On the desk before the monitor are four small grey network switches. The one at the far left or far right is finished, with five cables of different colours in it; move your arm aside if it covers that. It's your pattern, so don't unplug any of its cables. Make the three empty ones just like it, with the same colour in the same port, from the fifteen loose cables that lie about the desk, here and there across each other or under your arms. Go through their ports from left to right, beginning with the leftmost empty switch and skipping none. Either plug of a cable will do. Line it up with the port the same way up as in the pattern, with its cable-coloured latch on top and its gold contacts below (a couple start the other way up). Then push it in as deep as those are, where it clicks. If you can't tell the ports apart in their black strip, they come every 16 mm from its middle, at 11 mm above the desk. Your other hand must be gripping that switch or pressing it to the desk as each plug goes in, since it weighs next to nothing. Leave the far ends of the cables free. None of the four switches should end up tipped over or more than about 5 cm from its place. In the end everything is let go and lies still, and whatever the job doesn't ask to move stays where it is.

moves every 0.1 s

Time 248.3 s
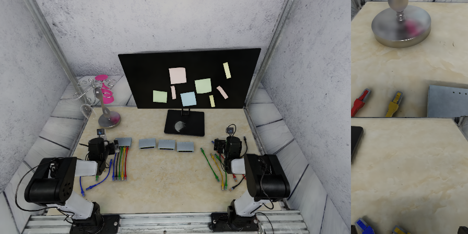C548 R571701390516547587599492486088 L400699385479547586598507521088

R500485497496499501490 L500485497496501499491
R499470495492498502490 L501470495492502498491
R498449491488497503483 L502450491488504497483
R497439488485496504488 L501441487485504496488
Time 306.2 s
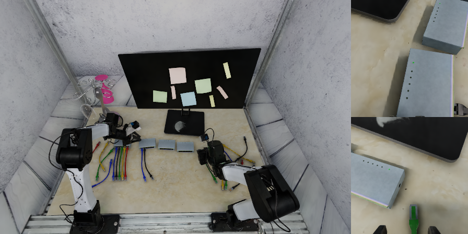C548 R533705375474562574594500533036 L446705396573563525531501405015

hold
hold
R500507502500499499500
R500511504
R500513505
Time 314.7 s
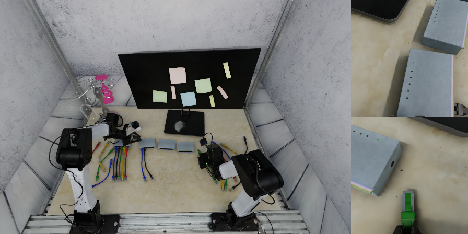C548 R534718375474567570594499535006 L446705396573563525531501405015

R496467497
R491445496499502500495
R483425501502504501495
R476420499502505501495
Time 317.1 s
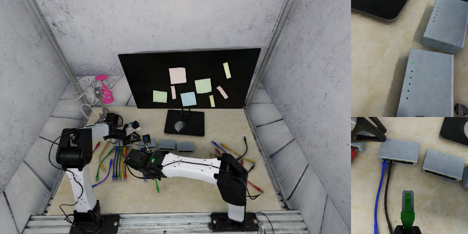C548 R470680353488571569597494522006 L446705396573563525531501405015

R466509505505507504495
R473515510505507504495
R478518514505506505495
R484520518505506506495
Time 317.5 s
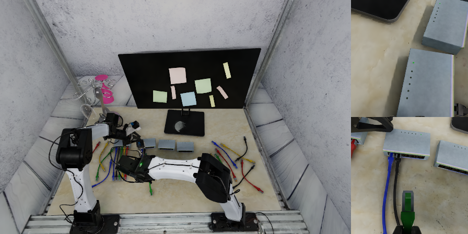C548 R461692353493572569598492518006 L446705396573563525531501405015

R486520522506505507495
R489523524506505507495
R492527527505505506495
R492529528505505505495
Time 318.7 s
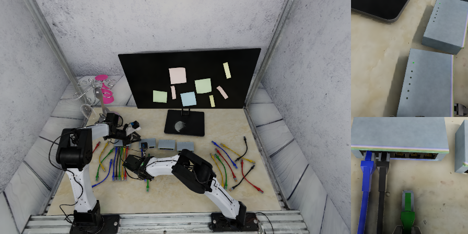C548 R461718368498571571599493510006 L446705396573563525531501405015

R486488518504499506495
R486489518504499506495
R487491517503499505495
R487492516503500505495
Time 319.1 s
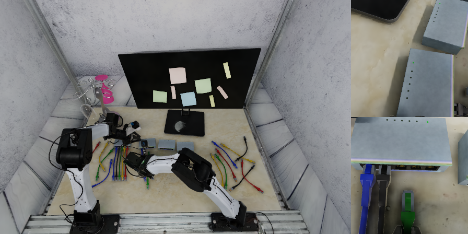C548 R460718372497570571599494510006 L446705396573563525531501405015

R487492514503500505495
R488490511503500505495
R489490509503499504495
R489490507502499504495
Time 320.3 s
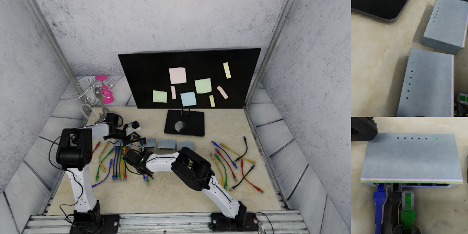C548 R457716375494568573599498511006 L446705396573563525531501405015

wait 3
R502501500500500501495 L509503501
R504502501499499502495 L518506503
R504503501 L517506503
R505503499 L515513503
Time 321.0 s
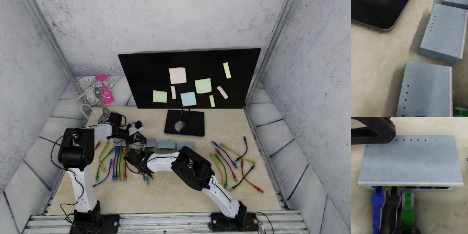C548 R457716376493568573599499511006 L450705396574562524530502405015

R503501498 L508518504499499501500
R502500496 L507520504
R502500497 L504520500
R503500498 L502516497
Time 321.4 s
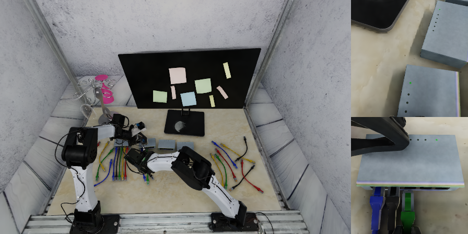C548 R457717376492568572599499511006 L453709397575562524529502404015

R502499500 L500514495
R501497501 L498515493
R501496503 L498515493
R500496502 L498514493
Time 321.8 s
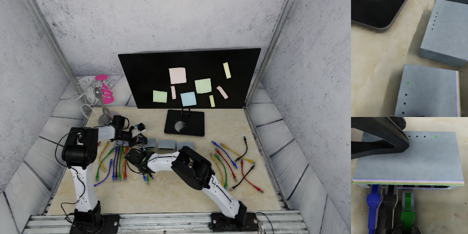C548 R458718376492569572599499512006 L454710396576560525529503404015

R500496502 L498513493497498502500
R500495501 L497514493496498503500
R499495501 L497514493496498503500
R499495501 L497514493496499503500
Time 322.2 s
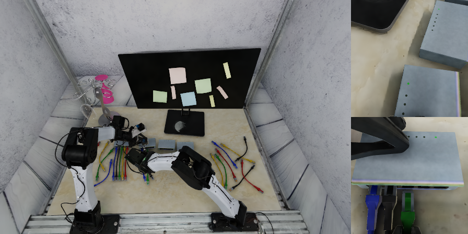C548 R458718376492569572599499512006 L454710396576560525530503405015

R500496501 L497513493496499503500
R499495501 L497513493496499504500
R499496501 L497513493497499504500
R499496502 L497513494497499504500
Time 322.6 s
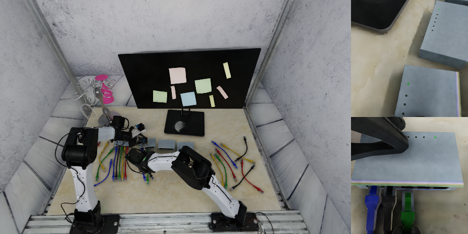C548 R458718376492569572599499512006 L454710396576559526530503405015

R499496504 L497512494497499503500
R499496504 L497512494496499503500
R498496503 L497513494496499504500
R497495502 L497513494496499504500
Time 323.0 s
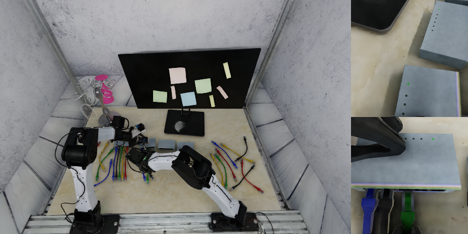C548 R458718377493569572599499511006 L454710396576559526530503405015

R497495501 L497513494496499504500
R497496501 L497513494496499504500
R497495501 L497513494496499504500
R497495501 L497512494496499504500
R497496501 L497512494496499503500
R498496501 L497512494496499503500
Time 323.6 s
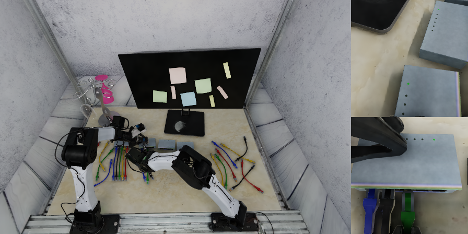C548 R458718377492570571599499512006 L454710396576559526530503405015

R498497501 L498512494496499503500
R498497501 L498512494496499503500
R498497501 L498511494496499503500
R498497501 L498511494496499503500
R498497501 L498511494496499503500
R498497501 L498511494496499503500
R498497501 L498512494496499503500
R499497501 L498511494496499503500
R499498502 L498511494496499503500
R499498502 L498511494496499503500
R499498501 L498511494496499503500
R499498501 L498511494496499503500
R498497501 L498511494496499503500
R497496501502500500495 L498512494496499503500
R498496501 L498511494496499503500
R498496502 L498511494496499503500
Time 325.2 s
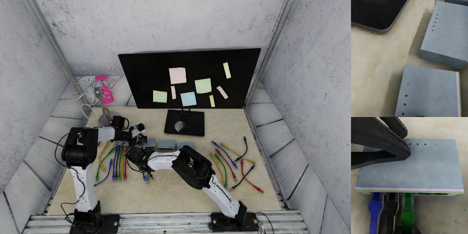C548 R457716378492569572599500512006 L454710396576559526530504405014

R502500501 L498512493496499503500
R502500501 L498511493496499503500
R502500501 L498511493496499503500
R502500501 L498511493496499503500
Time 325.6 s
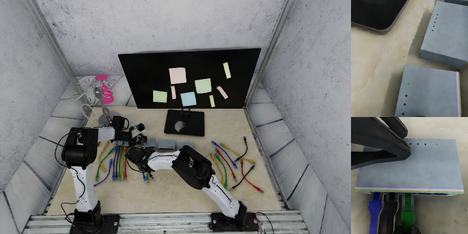C548 R457716378492569572599499512006 L454710396576559526530504405014

L498512493496499503500
L498512493496499503500
L498511494496499503500
L498512493496499503500
L498512493496499503500
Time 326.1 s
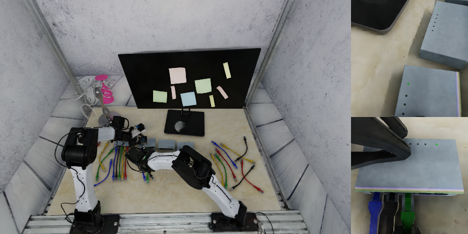C548 R457716378492569572599499512006 L454710396576559526530504405014

L498511494496499503500
L498512493495499503500
L498512493495499503500
L498511494495499503500
R502501501 L498511494496499503500
R502502502 L498511494496499503500
R503501503 L498511494495499503500
R503501504 L498512493495499503500
R501501505 L498511493496499503500
R500501507 L498511494496499503500
R499501508 L498512494495499503500
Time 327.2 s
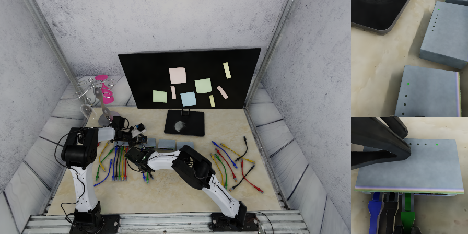C548 R457716378492569572599499512006 L454710396576559526530504405014

R498501510 L498512494495499503500
R498502510 L498511494495499503500
R498501510 L498511494496499503500
R498501509 L498511494496499503500
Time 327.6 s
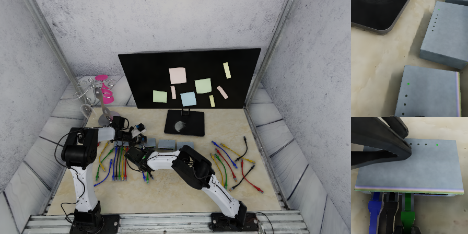C548 R457716378492569572599498513006 L454710396576559526530504405014

R498501509 L498511494495499503500
R498502509 L498512493495499503500
R498502509 L498511494496499503500
R498501509 L498511494496499503500
R498501508 L498512493495499503500
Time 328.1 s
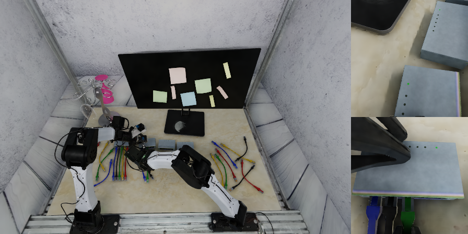C548 R457717379493569572599497512006 L454710397576559527530505405014

R498501504 L498512493495499503500
R497500499 L498512492495499503500
R497500498 L498511492495499503500
R498500498 L498511492495499503500
R498500498 L498511492495499503500
R498500498 L498511492495499503500
R498500498 L498511492495499503500
R498500499 L498511492495499503500
R498500499 L498511492495499503500
R498500499 L498511492495499503500
R498500499 L498511492495499503500
R499500499500500500514 L498510492495499503500
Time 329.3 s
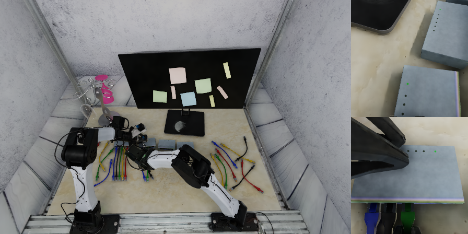C548 R457717380493568573599498512007 L454710397576559527530505405014

R500500499500500500510 L498509493495499503500
R502499499500500500511 L498507493495499503500
R511509492496499495500 L498504493495499503500
R516504486493498492500 L499484497495499503500
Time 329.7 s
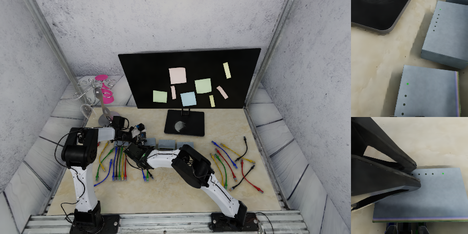C548 R453711384489562578599506510018 L454710397576560527530505405014

R518494483492498491500 L500465500495499503500
R519487486492493490500 L493451499495493502500
R520483489492488490500 L486437500499487500500
R521492493492480489500 L478429504504484497500
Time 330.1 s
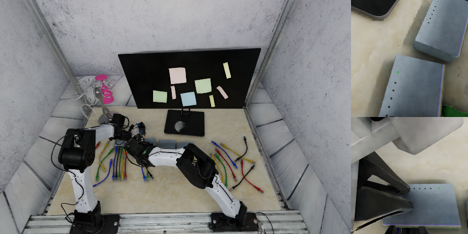C548 R453702385486560579599507513018 L452708393569569523535496406014

R522506494491474488500 L474429508508482495500
R519517495491469488500 L466441509508482495505
R513521494491466489500 L462451508508481495505
R507519493492464491500 L461456508508482496508
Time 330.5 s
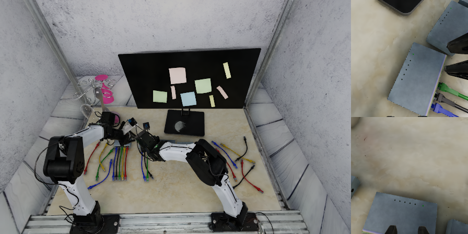C548 R459699390475560576595501531018 L442697391562571534552496415019

R504516492493463492500 L461457508510483496505
R503516491493462493500 L461458509511483496508
R503518490493461494500 L460461509512483496505
R504521488492461494500 L460464510513484497508
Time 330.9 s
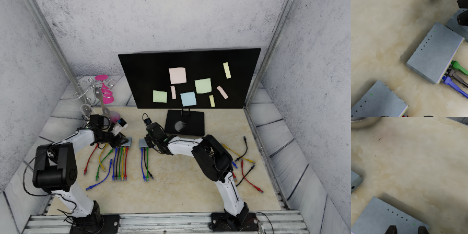C548 R460697396457559568584497555018 L428695387553573543568494427028

R504523485492461495500 L459465512514484497505
R503526483491460495496 L459467513514484498505
R501527482490460495500 L459469513515484498500
R500530482490460496500 L460474513515484499500
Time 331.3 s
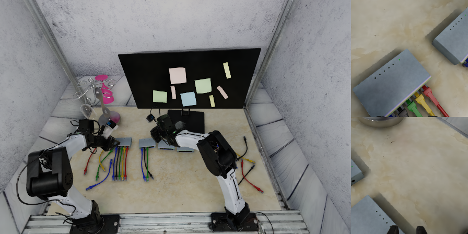C548 R463694403438556556563492577015 L414697384541575551582494443035

R501537480488460495500 L460477514515484499500
R503547475486459493500 L461481516516484500500
R504551472484460493500 L462483518517484501500
R503546466483468494500 L473476520517489501500
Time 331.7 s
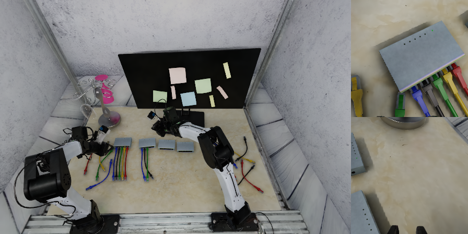C548 R463696408428556541541486590015 L404703381532577555590494456035

R504544463482470495500 L476475523518490501500
R504542461482472496500 L479475525518491501500
R503540465482473497500 L478479523517491501500
R505540463481478497500 L481477522516493501500
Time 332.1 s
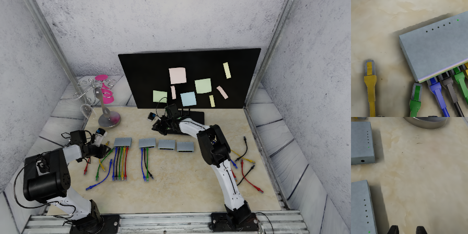C548 R462699409422557526520483597015 L398707380524577559594496467035

R507537462480484497500 L483477524516494501500
R506534461480488497500 L486478524516495501500
R504530462480490498500 L487480522515495500500
R503528464480491498500 L487479522515496500500
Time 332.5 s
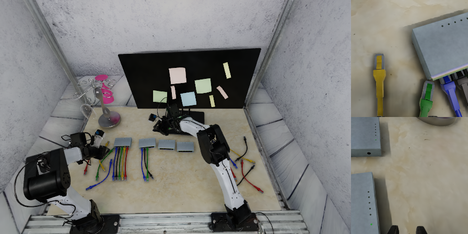C548 R463701407422559520513484598015 L396710379519577561596498473035

R503528465480492498500 L487478523515496500500
R503526468481493498500 L488477523515497500500
R503520473484495499500 L488478523514497500500
R503512479488496499500 L489476522514498500500
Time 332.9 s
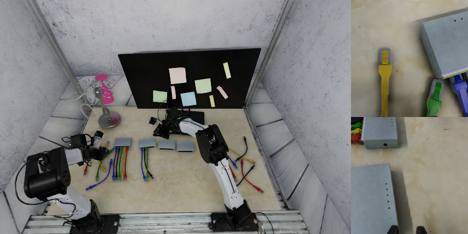C548 R463706403422561511509493599015 L395712379516577562597498476035

R503506485492498499500 L491473523515499500500
R503505489494499499500 L492471522515500500500
R502504494497500499500 L493471522514500500500
R502503496 L493471522514500500500
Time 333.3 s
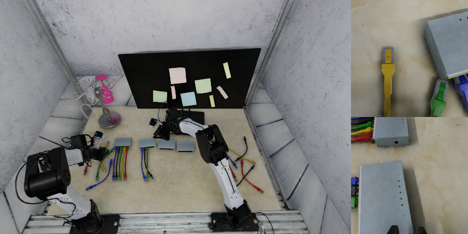C548 R464708399422562505507500600015 L394713380515577562598499478035

R501502498 L493471522514501500500
L495472521513501500500
R500496502 L497474519512502500500
R500496503 L499477516510502500500
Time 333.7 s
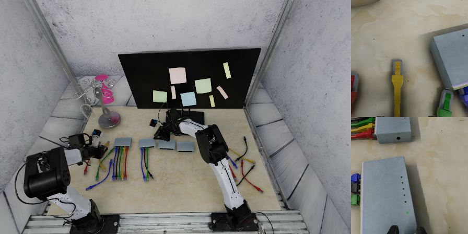C548 R464709398422563505507501600015 L393709383515572568598500478035

R500496503 L499482511507501501500
R500496502 L499490505504501501500
R500496502 L500497501
R500496502 L500502499
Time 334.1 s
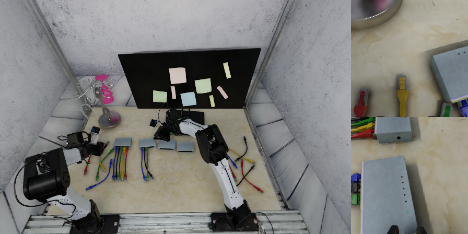C548 R464709398422563504507501600015 L392705385515568572597502477035

R500496503 L500503499
R500496503 L500503499
R500496502 L500503498
R499496502 L500503498
R500497502 L500503499
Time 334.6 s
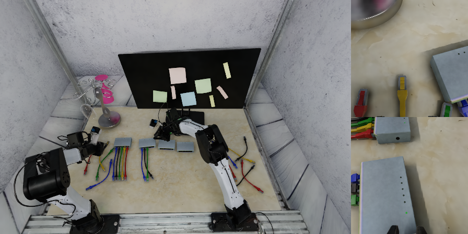C548 R464709398422563505507501600015 L392705385516568572597502477035

R500497501 L500503499
R500497501 L500502499
R500497501 L500502499
R500497501 L500502499
R500498500 L500502499
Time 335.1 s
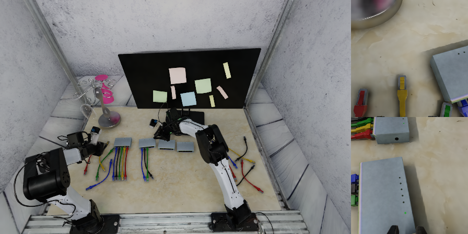C548 R464709399422563506507500600015 L392705385516568572597502477035

L500502499
L500502499
hold
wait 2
L498510501499499500500
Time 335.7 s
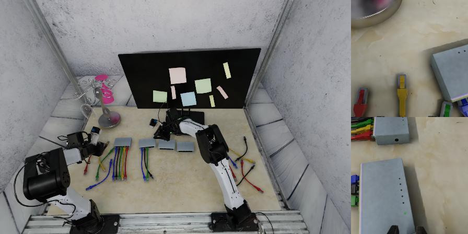C548 R464708399422562506507500600015 L392705385515568571597502477035

L498516502
L497520503500498500500
L497517504
L497513504
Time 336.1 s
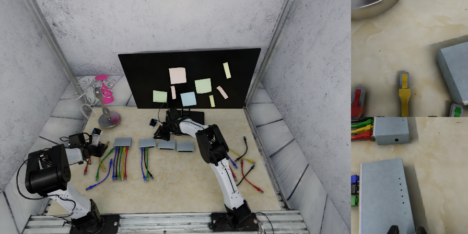C548 R464708399422562506507500600015 L391710386515569571598502478035

L499513502
L500513500
L500514499
L500513499
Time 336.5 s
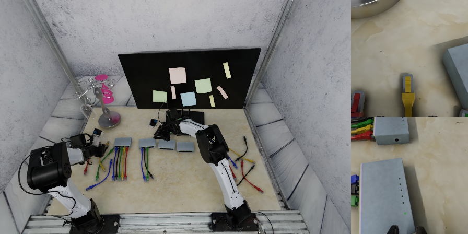C548 R464708399422562506507500600015 L391713387514569571598503478035

L500513499
L500511498
L501508497
L501506496
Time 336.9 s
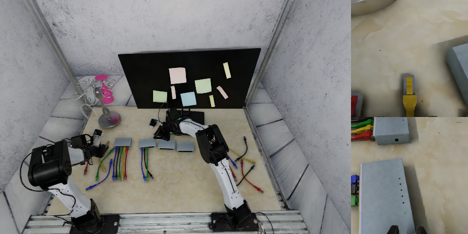C548 R464708399422562506507500600015 L391715388514568572598503478035

L501505496
L501506495
L501506495
L501505496
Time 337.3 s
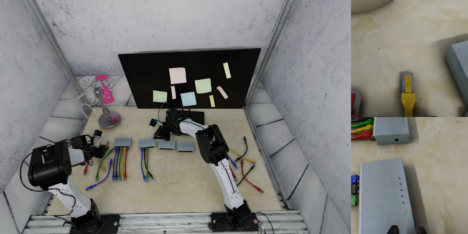C548 R464708399422562506507500600015 L391715387514568572598503478035

L500503498
hold
hold
hold
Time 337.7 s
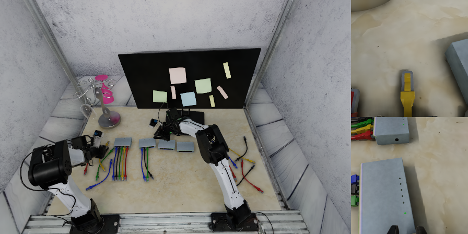C548 R464708399422562506507500600015 L391716387514568572598502479035

hold
L500501499499500499465
L500501499500500499465
L501501499500500499484
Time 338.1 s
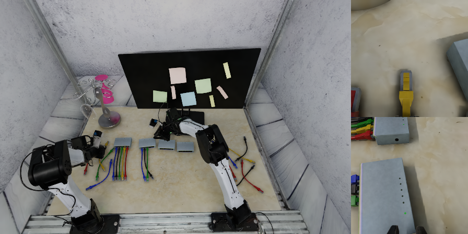C548 R464708399422562506507500600015 L391716387514568572598502479005

L501501500500500500495
L502500500499500500495
L502500500499501500495
L504483496499500500495
L506466493
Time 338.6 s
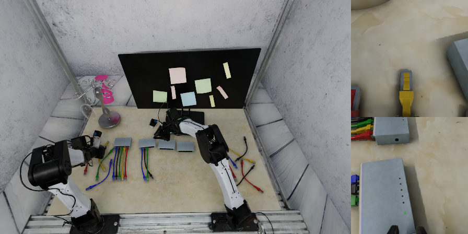C548 R464708399422562506507500600015 L391715386514569571598501480005

L510444489499497500495
L513427488501496501495
L521423484500494501495
L525427481499493500495
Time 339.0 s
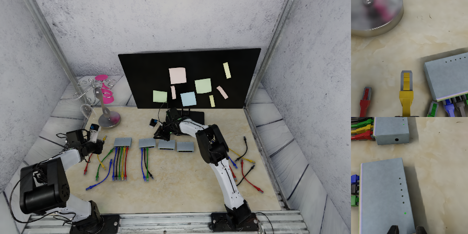C548 R464708399422562506507500600015 L396694383511567574598503482006

L530439475497493499495
L531449472495492499495
L530461473495492499495
L528467475496491500495
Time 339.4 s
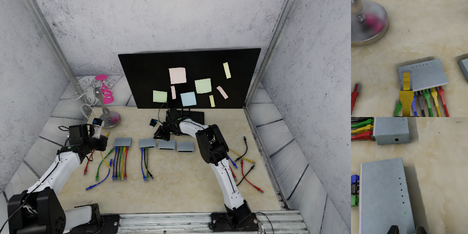C548 R464708399422562506507500600015 L408678376510568573599502485006

L527473476497491501495
L527474477498491501495
L528475478500491501495
L527476479501490501495
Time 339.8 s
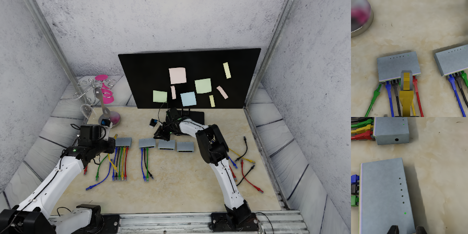C548 R464708399422562506507500600015 L421674369509571570599501486006

L528479479502489501495
L527481480503488501495
L526483481504488501495
L525484483504487501495
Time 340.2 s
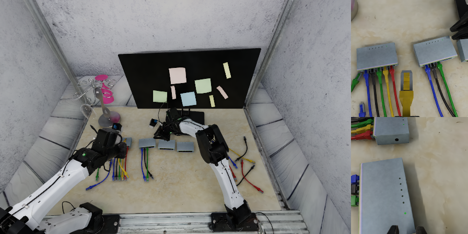C548 R464708399422562506507500600015 L435673361506572569599502488006

L525484484505487500495
L526486486505487500495
L526491487505487500495
L526493488505487500495
